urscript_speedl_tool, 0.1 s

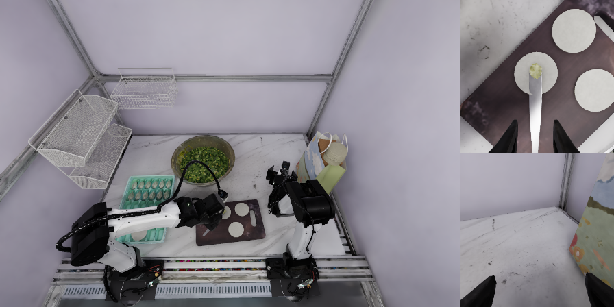R 263 793 546, 32 19 93, 95 -2 -32, 93. L -65 800 311, 26 91 33, 78 0 -63, 32. Camera 876, 0 77 64, 100 0 0

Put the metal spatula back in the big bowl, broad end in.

speedl(in_tool([0.000, 0.000, 0.000, 0.00, 0.00, 0.00]), a=5) # right
rq_move(0) # right
speedl(in_tool([-0.036, -0.004, 0.110, 0.00, 0.00, 0.00]), a=5) # left
rq_move(165) # left
